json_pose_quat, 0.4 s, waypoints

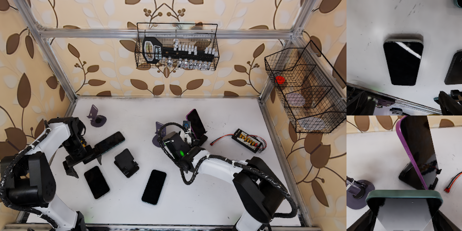R 366 -99 115, 81 -11 -57, -13 -99 1, 71. L 239 313 88, -21 -14 -97, 60 -80 -1, 92. Camera -121 -51 883, 63 1 -77, 1 -100 0
{"right": {"position": [0.366, -0.099, 0.115], "rotation": [0.036, 0.884, -0.056, 0.463], "gripper": 0.071}, "left": {"position": [0.239, 0.313, 0.088], "rotation": [0.035, 0.941, 0.313, -0.124], "gripper": 0.092}}

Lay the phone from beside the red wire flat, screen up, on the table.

{"right": {"position": [0.364, -0.102, 0.167], "rotation": [0.037, 0.899, -0.043, 0.434], "gripper": 0.058}, "left": {"position": [0.238, 0.313, 0.088], "gripper": 0.093}}
